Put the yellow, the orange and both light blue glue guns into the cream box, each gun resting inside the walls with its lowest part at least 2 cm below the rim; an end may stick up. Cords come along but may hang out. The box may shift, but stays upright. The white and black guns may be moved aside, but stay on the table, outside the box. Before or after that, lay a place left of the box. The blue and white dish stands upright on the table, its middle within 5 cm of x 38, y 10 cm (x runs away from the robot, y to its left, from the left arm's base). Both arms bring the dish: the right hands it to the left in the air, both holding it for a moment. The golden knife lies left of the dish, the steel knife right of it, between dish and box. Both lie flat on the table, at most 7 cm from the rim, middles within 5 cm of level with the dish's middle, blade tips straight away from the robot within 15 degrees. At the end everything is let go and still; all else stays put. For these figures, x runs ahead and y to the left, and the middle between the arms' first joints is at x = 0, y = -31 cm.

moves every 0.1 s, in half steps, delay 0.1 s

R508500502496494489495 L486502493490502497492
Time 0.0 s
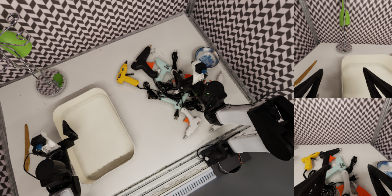C572 R541656336452511587588504547093 L408659270454518587588497548093

R516502504495490479495 L472504484479506492492
R524498505491482469490 L456504476468508488485
R523498507490476462493 L452504476460514487489
R520504505487470455490 L459524475449520481483
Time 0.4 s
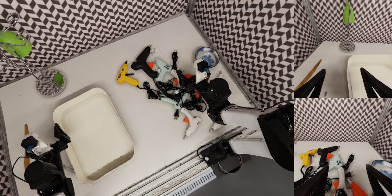C572 R545656337452518586587498549084 L401657267453524585587498549078

R516518499482468451493 L468546470443522476489
R516528495479466449489 L475554465441524475483
R518528491477466448493 L479554462442524473489
R521526490479466449490 L477550462444524474485
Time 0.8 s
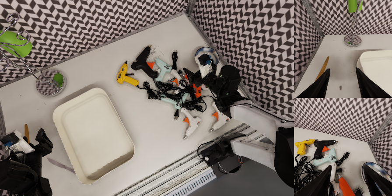C572 R550656340449534579579482558071 L390658263459546579589502545057

R521522488480466450493 L475554461445524472490
R522520487479466452489 L471562454443524471494
R522520487479466452493 L465562449445522472500
R522522487479466452490 L462562445446522473500
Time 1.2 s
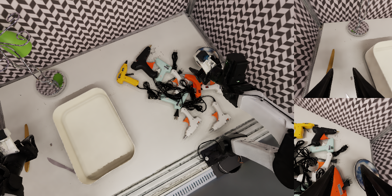C572 R555657341450552570565470569058 L381662258469568567592504539045

R525530486477466453493 L463562444446522473500
R517528484481474466500 L487548458462518477500
R521526486483476467495 L487548458462518477500
R524522487483476462495 L479550452460516478500
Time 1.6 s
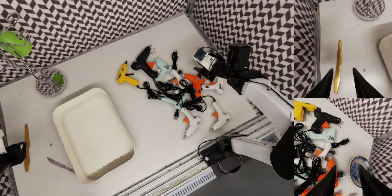C572 R558659341454567559549463579049 L372669252480583552595503532045

R522514496488482470500 L477538462466512483500
R532514498487480467500 L479540458468512484500
R540520496486478462500 L487538458466512483500
R547524501484476456500 L489528468473510487500
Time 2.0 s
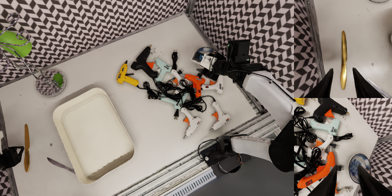C572 R562661341460576551535461585046 L366674248488591540596501526045

R547526499483474453500 L500522473481506488500
R547530495482474451500 L516514477487504489500
R547530495481474453500 L514508485491502491500
R538524492485480463500 L510506489495502493500
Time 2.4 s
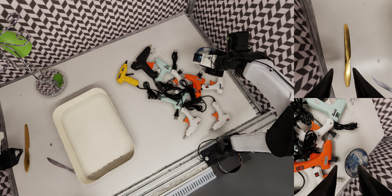C572 R568664343473586543517461590046 L364676246491594533597501524045

R533520492485482468500 L507506490496502494500
R530518493486484470500 L505506494496502494500
R529516496487486473500 L504506496
R524514496489488477500 L503504499
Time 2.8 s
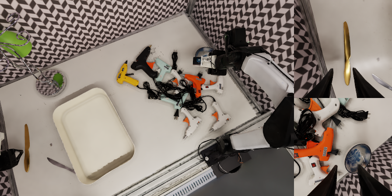C572 R572667343484592536503464593046 L365676245493594532597500523045

R521514495488488479500
R518512496490488479500
R519512498490488479500
R518512496489490481500
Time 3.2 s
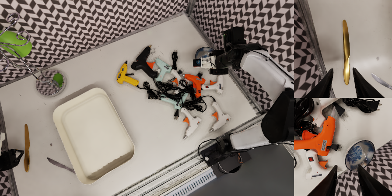C572 R576669344492594533495467594046 L365677244494595531597499523045

R512508495491492487500
R505504494493494492500
R501500494494496495500
R498500495495496497500
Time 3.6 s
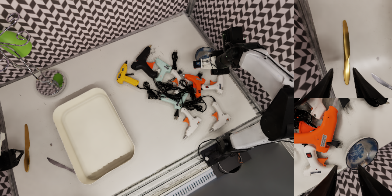C572 R578671344497595531491469595046 L365677244494595531597499523045

R498500495495496497500
R497500496494496499500
R497500496
R497502496
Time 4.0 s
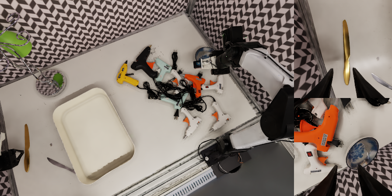C572 R578670344497595530490470595046 L365677244494595531597499523045

R498502495
R497502496
hold
hold
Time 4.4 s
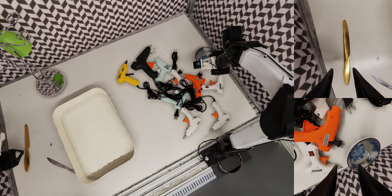C572 R578671343497596528489472595046 L365677244494595531597499523045

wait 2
L507510499492498498500
L512522499482498496500
L517534497470498494500
L521540495463498493500
L521534493468498493500
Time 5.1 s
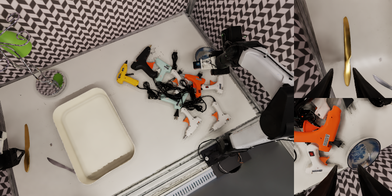C572 R578671343497596528489472595046 L365679245496597525597498523045

L518528487476496495500
L511524483483496498500
L509522487487496500500
L508524488491498500500
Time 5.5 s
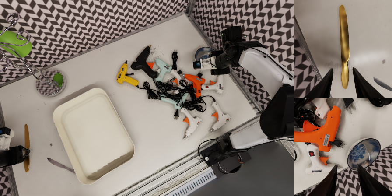C572 R578671343497596528489472595046 L367683245498599517597498523045

L509528491491498500500
L511532492491498500500
L511530492491498500500
L513524493492498498500
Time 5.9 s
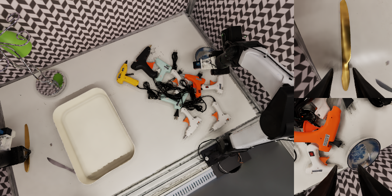C572 R578671343497596528489472595046 L367685244498599516597498523045

L512518495494500499500
L512514495494500499500
L512514495493500501500
L512514495494500499500
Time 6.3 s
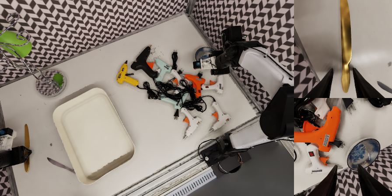C572 R578671343497596528489472595046 L367686244498599515597498524045

L509512496
L509510496
L509510496
L509510496
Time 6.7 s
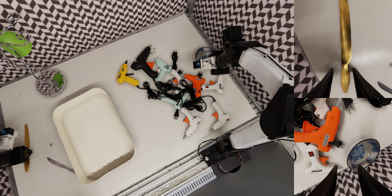C572 R578671343497596528489471595046 L367687244497599514597499524045

L509510496
L509510496496500498460
L509510496496500498460
L510508494497500496477
L510504494497500496480
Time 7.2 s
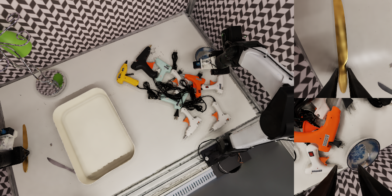C572 R578671343497596528489471595046 L367687244497599514597500524021

L510504494497500496480
L510504494497500496480
L507484495
L506462496
L504444497
L500428500
L494436504
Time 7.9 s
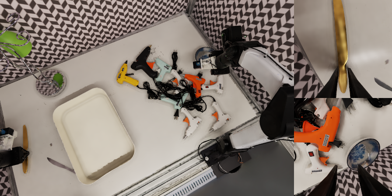C572 R578671343497596528489471595046 L368684244499599512597498524021

L497452501
L500464500
L497468501
L494466504504500506490
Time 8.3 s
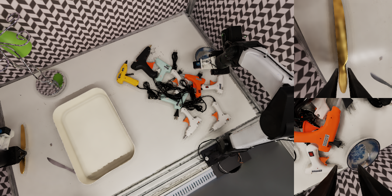C572 R578671343497596528489471595046 L368681244501599511597497524021

L493466505504500506490
L491468504504500506490
L491470504504500506490
L494480504504500506490
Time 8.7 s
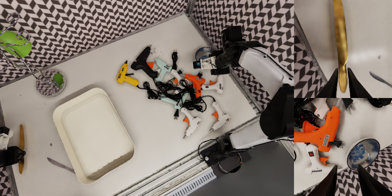C572 R578671343497596528489471595046 L367679244500599511597497524021

L497490501
hold
L501506498
L501508498
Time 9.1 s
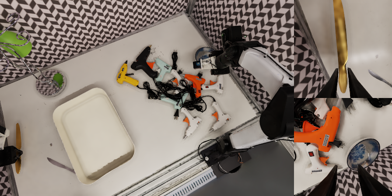C572 R578671343497596528489471595046 L367677244498599513597499524021

L501508498
L501506498
L503506499
L500506500
L500504500
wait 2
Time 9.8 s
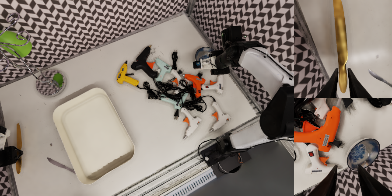C572 R578671343497596528489471595046 L367677244498599513597499524021

hold
hold
L496504485498490499490
L490508470499480497490
L486512457499470497490
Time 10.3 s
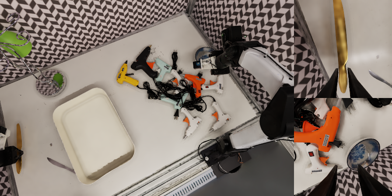C572 R578671343497596528489471595046 L367678244498599512597499525021

L479512449498462499490
L479504461499470502490
L482506473500478504490
L486510484502486505490
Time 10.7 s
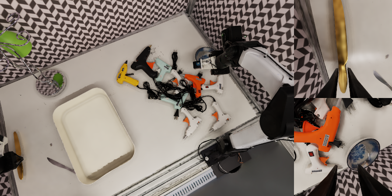C572 R578671343497596528489471595046 L366681237499599510592497539021

L487512485503488504490
L486514488503490504490
L486512493503494504490
L490514497
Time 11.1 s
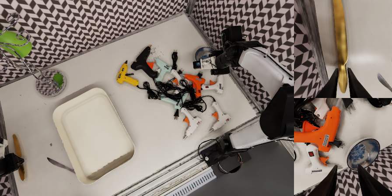C572 R578671343497596528489471595046 L365684235497599510590498543021

L493516496
L494520495
L494522495
L494518495500496500518
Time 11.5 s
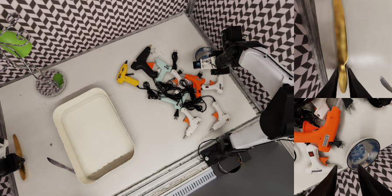C572 R578671343497596528489471595046 L365685236496599511590499543021

L494514495500496500518
L496512494498498499516
L497512492
L499512493
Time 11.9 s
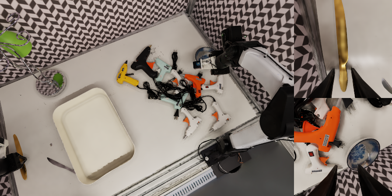C572 R578671343497596528489471595046 L364686236495599512590500543038

L499512493
L499512493
L499512493
L500512496
L501510498
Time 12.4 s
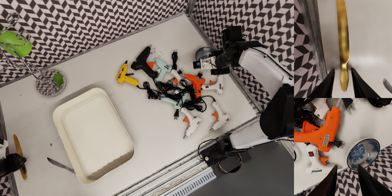C572 R578671343497596528489471595046 L364686235495599511590500544038

L502504501
L502504501
L502504501
L502504501
L507472499
L513438500
L539428497503486495500
L562420497508472493500
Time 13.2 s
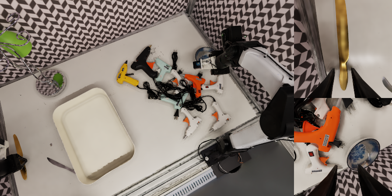C572 R578671343497596529489471595046 L365686234497599510589498545038

L584434497511462492500
L601456499513458488500
L589476504511466487500
L585482509513464488500
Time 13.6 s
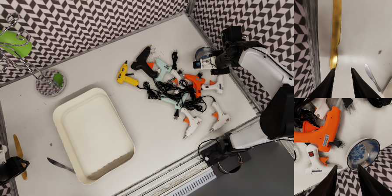C572 R578671343497596529489471595046 L376679231499599511580494559038

L581480509513462491500
L573478510514466494500
L573476514515464496500
L573478514516462495500
